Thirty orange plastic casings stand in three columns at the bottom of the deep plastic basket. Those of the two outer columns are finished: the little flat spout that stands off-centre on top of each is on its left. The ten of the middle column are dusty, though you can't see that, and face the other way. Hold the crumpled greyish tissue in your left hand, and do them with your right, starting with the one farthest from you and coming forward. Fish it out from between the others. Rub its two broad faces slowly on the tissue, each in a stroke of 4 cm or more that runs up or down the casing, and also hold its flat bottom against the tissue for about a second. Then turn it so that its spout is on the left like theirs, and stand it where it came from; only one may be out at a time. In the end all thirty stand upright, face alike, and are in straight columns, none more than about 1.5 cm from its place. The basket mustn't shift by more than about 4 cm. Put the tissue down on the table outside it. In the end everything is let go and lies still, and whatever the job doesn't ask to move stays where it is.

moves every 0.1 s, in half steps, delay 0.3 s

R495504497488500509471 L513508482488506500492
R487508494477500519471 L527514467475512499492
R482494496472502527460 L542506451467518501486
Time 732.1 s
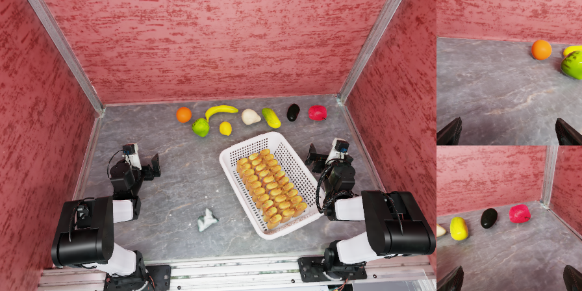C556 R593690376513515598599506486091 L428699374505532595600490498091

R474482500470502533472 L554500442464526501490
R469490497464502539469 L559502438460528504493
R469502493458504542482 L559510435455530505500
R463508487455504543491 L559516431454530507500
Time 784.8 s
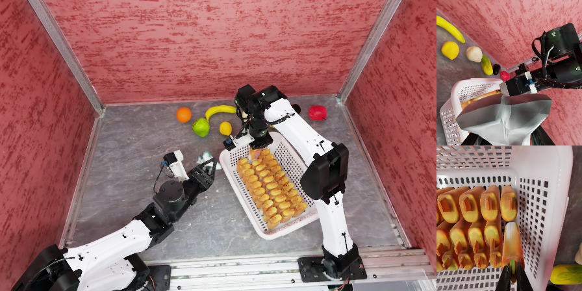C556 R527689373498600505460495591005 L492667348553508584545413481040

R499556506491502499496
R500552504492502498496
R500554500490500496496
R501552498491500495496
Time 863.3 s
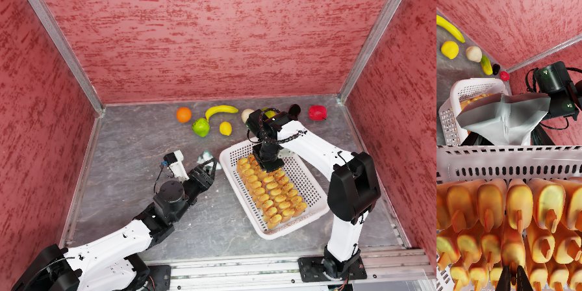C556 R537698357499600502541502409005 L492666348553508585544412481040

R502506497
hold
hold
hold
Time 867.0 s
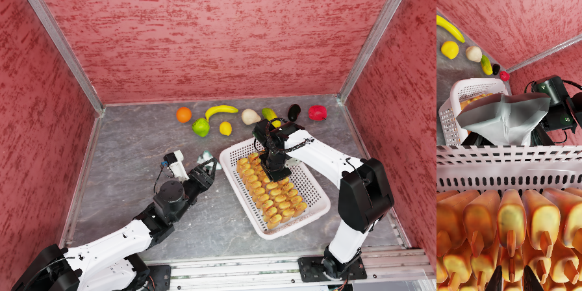C556 R543702351501600501541501409018 L492666348553508585544412481040

R499498502500500500482
R499498502500500500482
R499498502500500500494
R499498502500500500495
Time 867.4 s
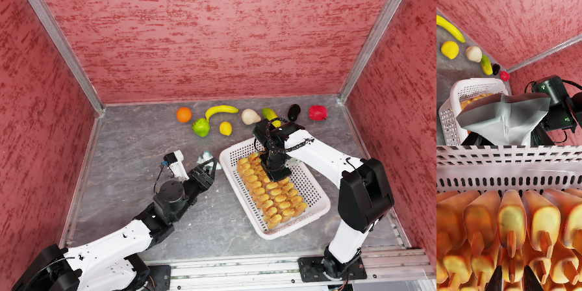C556 R543702351501600501541500409006 L492666348553508585544412481040

R499498502500500500495
hold
R501478498502500501495
R502458497503500502495
R504436493
R506424490
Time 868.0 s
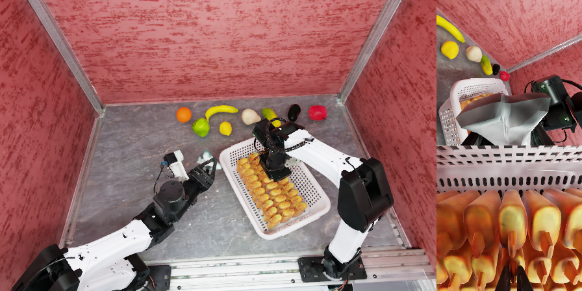C556 R543701351501600501542500409005 L492666348553508585544412481040

R509414485
R511410481
R514402478502500501495
R515394476503500502495
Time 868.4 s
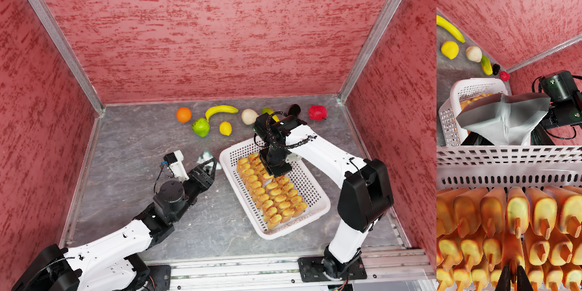C556 R542693352500600502542502409005 L492666348553508585544412481040

R511384471515498509495
R507376469526496516495
R484398472531486522495
R459422479536478525495
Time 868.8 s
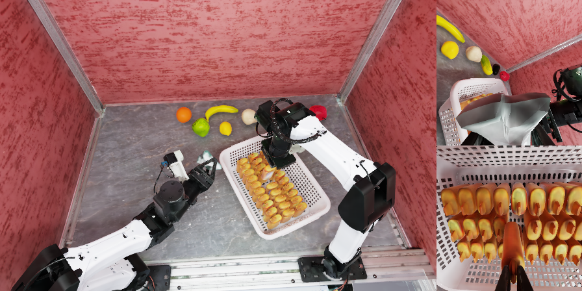C556 R541679352498600506541506409005 L492666348553508585544412481040

R428456491536470525495
R409480503537466527495
R402488510537466527495
R400486514540464531495
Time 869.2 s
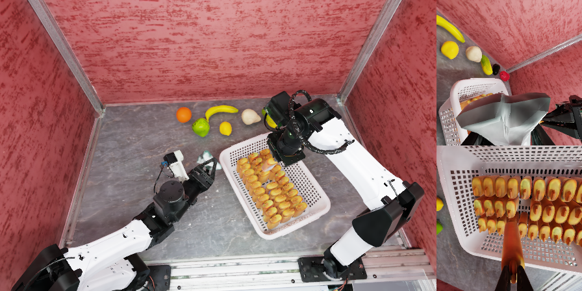C556 R539666349487597521547525415005 L492666348553508585544412481040

R395482504538462533495
R393480495538458533495
R404484481528460527495
R418486473521466520495
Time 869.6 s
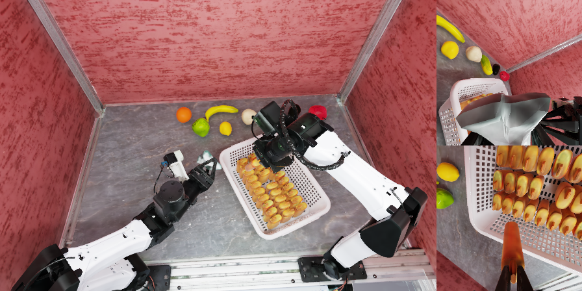C556 R526669349474592530557539428005 L492666348553508585544412481040

R433488471514472516495
R446490469511476513495
R459492475507480511495
R465488481505486510495
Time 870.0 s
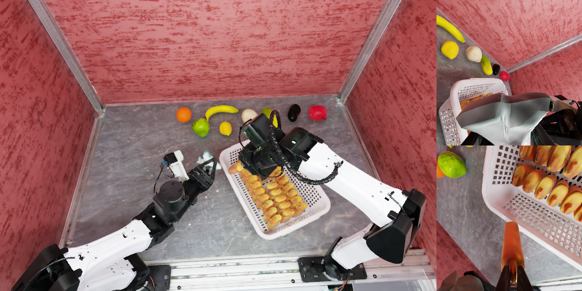C556 R514670345463587532566549443005 L492666348553508585544412481040

R467482485505488510496
R467480485505490510496
R466476486505492510495
R465474488504492509496
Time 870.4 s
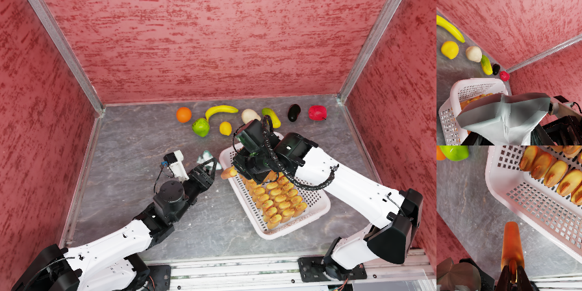C556 R511670342461587530569550447005 L492666348553508585544412481040

R464472490504494509495
R470476491505496508496
R477482491503496507496
R485486493503498507495
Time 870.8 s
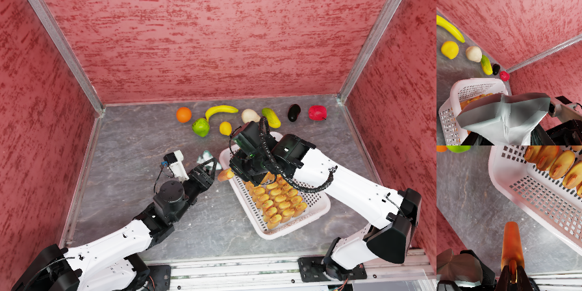C556 R508669341459586530570551450005 L492666348553508585544412481040

R488486497503500507495
R488486497503500507496
R488486497503500507496
R489486498503500507495
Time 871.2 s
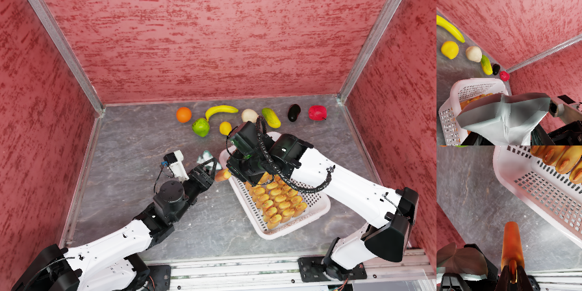C556 R506669340459586529571551451005 L492666348553508585544412481040

R492486502503500507496
R493486503503500507495
R493488503
R496490502
R498492499
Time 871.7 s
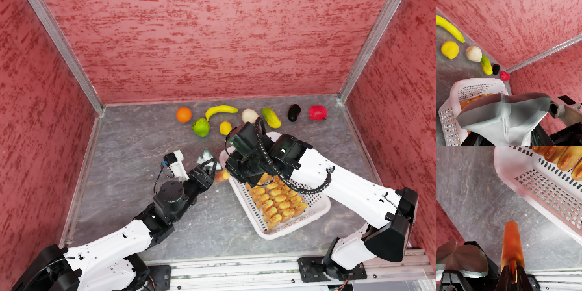C556 R506668340458586529571551451005 L492666348553508585544412481040

R501494498
R501494498
R501496498
R501496498
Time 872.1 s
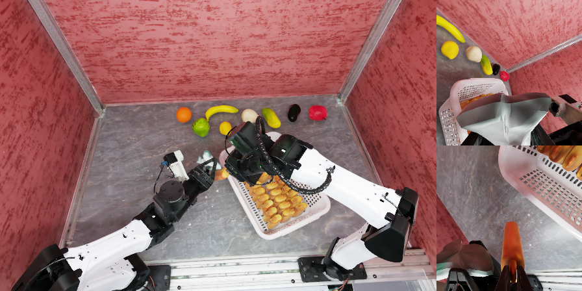C556 R505668340457585530570553452005 L492666348553508585544412481040

hold
hold
hold
hold
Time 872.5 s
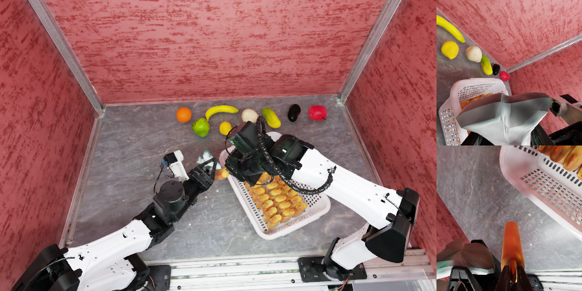C556 R505667340456585531570553452005 L492666348553508585544412481040

R492494505499502497496
R484486511499502494496
R475480518498504492496
R469492521497502489496 L500504500
R476496513498502492496 L502514497498504503490
R485490505 L507514493495506504490
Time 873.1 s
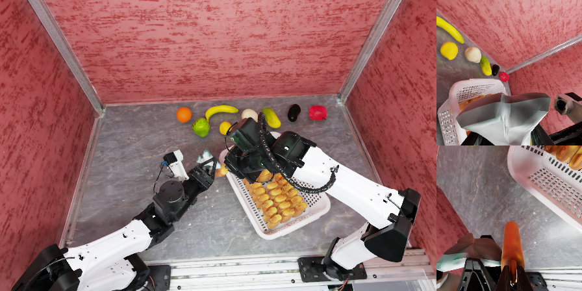C556 R504662341456584531569554452005 L492665349551506586543412480040

R493484500 L510514492495508504490
R494480499 L507516493495506504490
R496476500 L506518494495504504490
R496470500505500503496 L502518497495502504490
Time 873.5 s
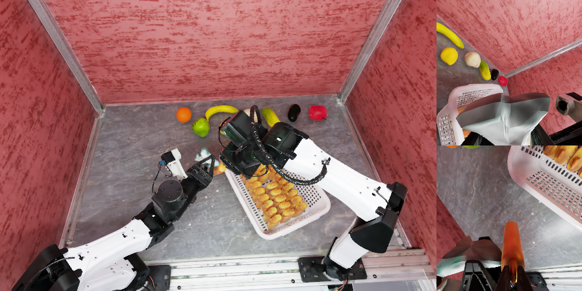C556 R503661341460587529571549450005 L491664349551505586543412480040

R497468501507500504496 L499518497495502504490
R497466501507500504496 L499518497495500504490
R497466501506500506496 L499518497495500504490
R499460502507500507496 L498514499
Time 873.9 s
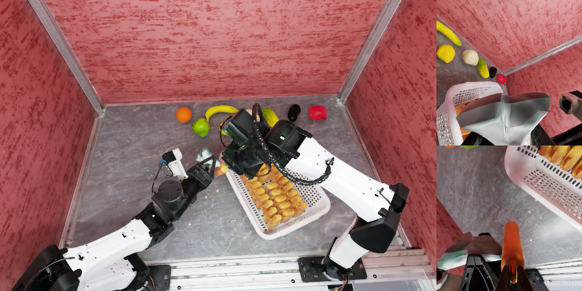C556 R505659340461588528572548449005 L492664349552505585542412479040

R499460502507500507496 L498512499
R499458502507500507496 L498510499
R500456500509500508496 L498508499
R502456501509500508496 L498506499
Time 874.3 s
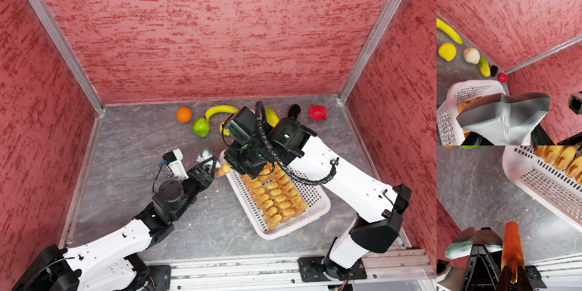C556 R506656339462589527572547449005 L492665348553507585543412480040

R507462497509500508496 L497504501
R515462491510500511496
R511438493514500516496
R508418495518500520496 L499494502
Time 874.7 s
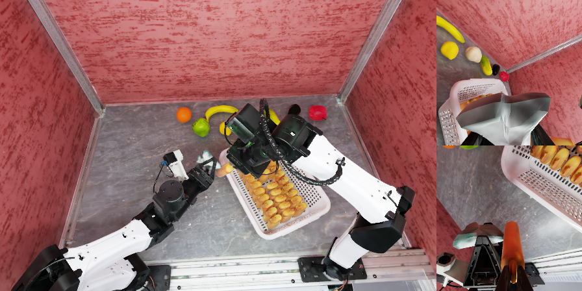C556 R508653337463589527573546449005 L492667348553508585544412481040

R466410521519500523496 L498486503
R431420544517500522496 L499470506509498494490
R411466558512500515496 L501468506510498492490
R410522560506500506496 L500468507510498492490
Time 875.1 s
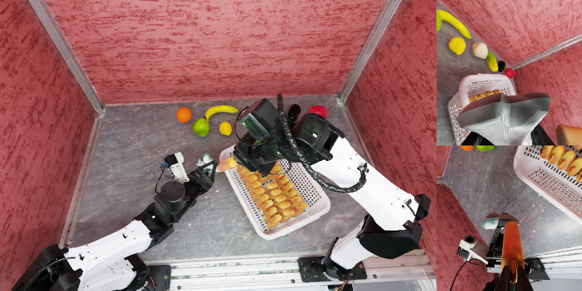C556 R509639336452580535566559454005 L492670347553513584547413484040

R414554555503502502496 L500472504509498494490
R422564551 L500476504508498495490
R428574549505502503496 L500482504
R433586548 L500486504
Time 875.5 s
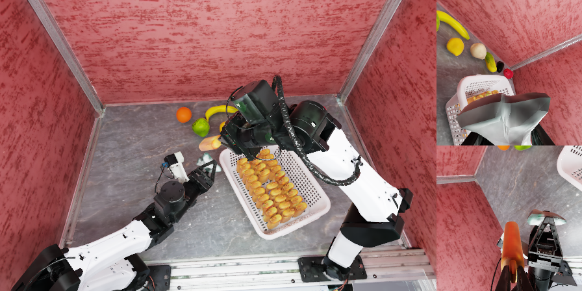C556 R497633344444573540560569458005 L492669348553510584545413482040

R459592533 L501490503
R483590516501502498496 L499496502
R506572499500502496496
R518532490
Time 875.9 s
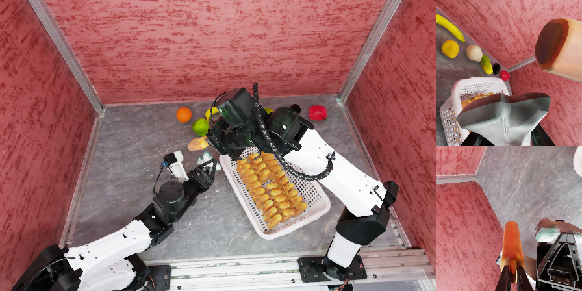C556 R489643349443572540559570459005 L492667348553508584544412480040

R523510486 L497494501
R527508483499500494496 L497496501
R524506484498500492496 L496498502
R524508484496500491496 L496498502
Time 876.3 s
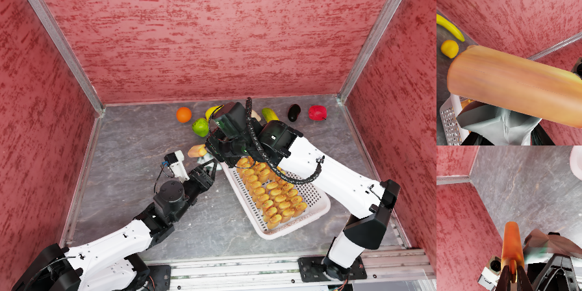C556 R490650349443571541558571459005 L493667348554508584544413480040

R526506485496500491496 L496500502
R528502482496500491496 L496500502
R530498481496500488496 L496500502
R531496479496500488496 L496500502
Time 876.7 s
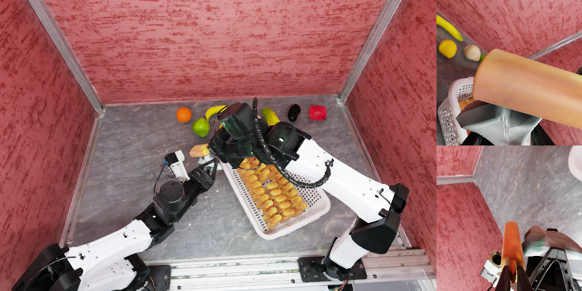C556 R492648348442570542557571459005 L493667348554508584544413479040

R531496479496500488496 L496500502
R531498479496500491496
R531498479496500491496
R531498479496500491496
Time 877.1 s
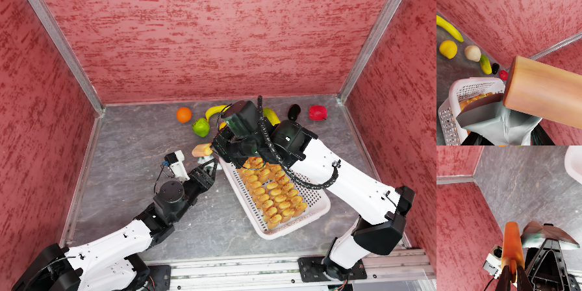C556 R494645346442570541557571459005 L493667348554508584544413480040

R533496480494500487496
R534496479492500486496
R534490479489500479496
R530488481485500474496
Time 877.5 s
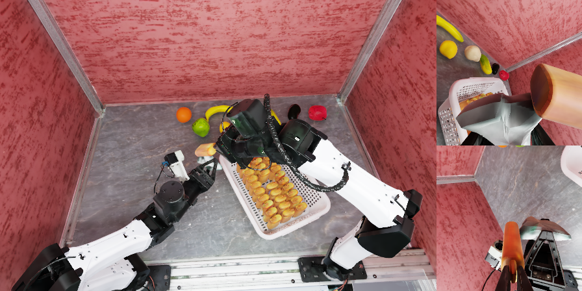C556 R497641344442570541557571459005 L493667348554508584544413480040

R512506496487500476496 L505500496
R499540506487500476496 L505500496
R495568509485500474496 L505502496
R488560512488500478496 L505504496
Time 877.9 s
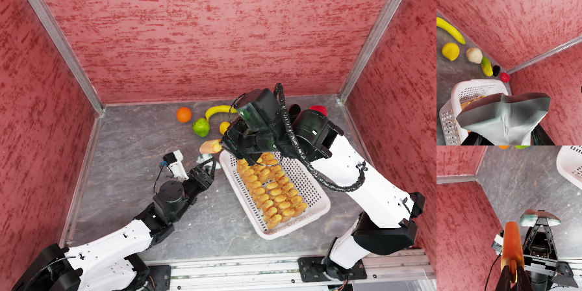C556 R500631341442571541558571459005 L492666348552507585544412481040

R488542512493500484496 L505504496
R490534513496500488496 L504504498
R491536511497500489496 L504504498
R488540512497500489496 L504504498
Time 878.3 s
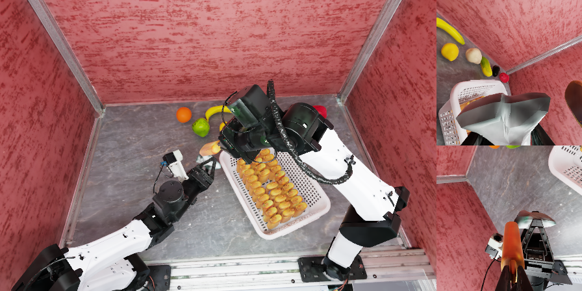C556 R498636342448577537563564455005 L492666348552507585544412481040

R487542513497500489496 L504504498
R487542513497500489496 L504504498
R487542513497500489496 L501504498
R490542513497500489496
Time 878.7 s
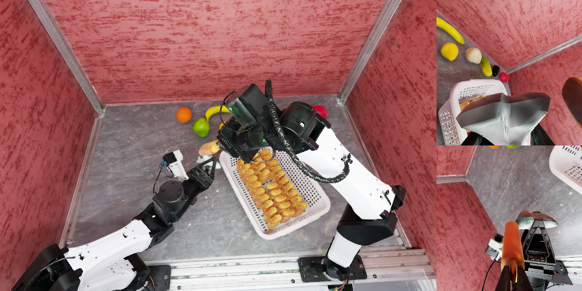C556 R498636342448577537563564455005 L492666348552507585544412480040

R490540513497500489496
R492534509498500492496
R496520507
R501508503
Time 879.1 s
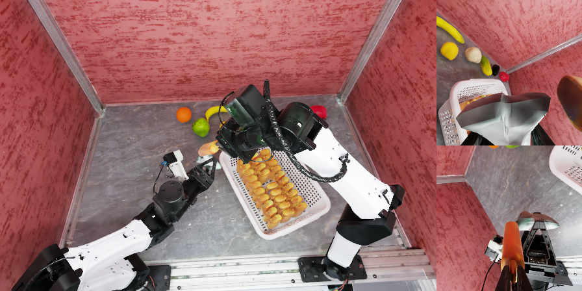C556 R497639343449578536564562455005 L492666348553507585544412480040

L502490501
L502486501
L503486499
L503486499
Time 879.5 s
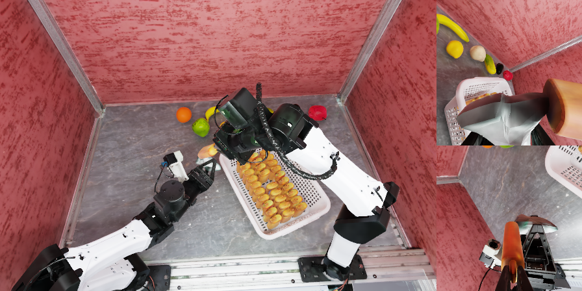C556 R496642344451580535565561454005 L492668348552511585546413483040

L503486499
L503486499
L503488499
L503490499
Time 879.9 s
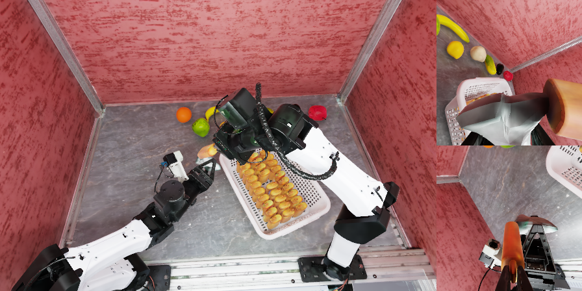C556 R496642344451579536565561455005 L491668348552510585546413483040

L503494499
R502504501 L501496498
R502504501 L501496498
R502504501 L501496498
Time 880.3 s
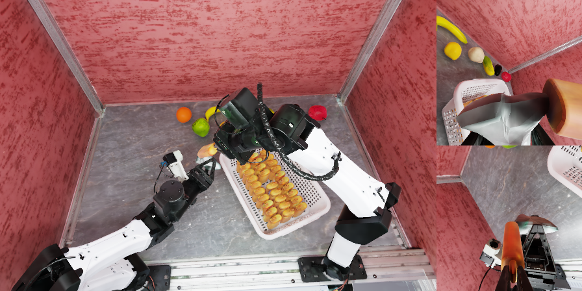C556 R496641344450579536565562455005 L492667349552509585545413482040

R502504501 L501496498
R502504501 L501496498
R502504501 L501496498
R502504501 L501496498
R502504501 L501496498
R502504501 L501496498
R502504501 L501496498
R515490495 L501496498
R529476487497502501496 L501496498
R557482488504492490496
R580494488510480480496 L496504502
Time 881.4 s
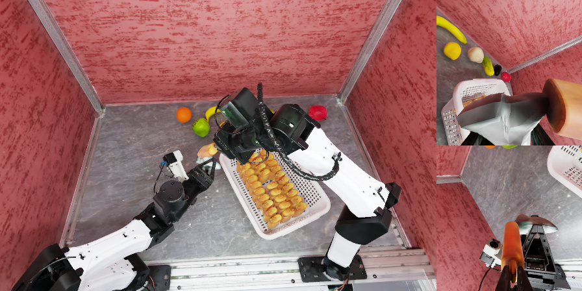C556 R497641344450579536565562455005 L492667348552508585545413481040

R576496488510480480496 L495510504496496502490
R575512489506478478496 L495514504493496503490
R567528487503476476496 L492518505492494505490
R564536492502476478496 L491522506491494506490
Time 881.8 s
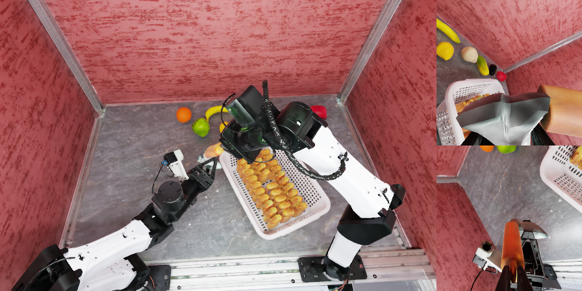C556 R505641345455582537571557459005 L493665347555505583542412477040

R564536495501474479496 L494522506491494506490
R562530494502472482496 L497522505492496505490
R558524493502470485496 L498518503493498503490
R558526493500470484496 L499514502494500501490
